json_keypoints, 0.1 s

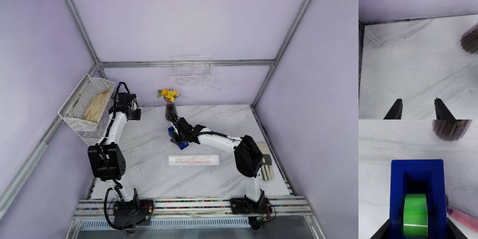R 369 68 120, 52 33 -79, 55 -83 1, 58. L 471 328 212, 63 0 -78, -7 -100 -5, 40. Camera -146 61 888, 65 0 -76, -2 -100 -1
{"right": {"points": [306.5, 28.9, 215.3, 346.9, 100.9, 119.8, 390.1, 35.6, 120.9]}, "left": {"points": [395.6, 328.9, 305.6, 468.6, 298.6, 210.5, 472.7, 358.2, 213.5]}}

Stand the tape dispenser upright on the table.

{"right": {"points": [302.8, 66.5, 243.4, 348.3, 148.4, 161.4, 390.1, 97.7, 160.3]}, "left": {"points": [398.5, 340.8, 339.5, 486.5, 316.9, 256.0, 483.0, 376.2, 256.4]}}
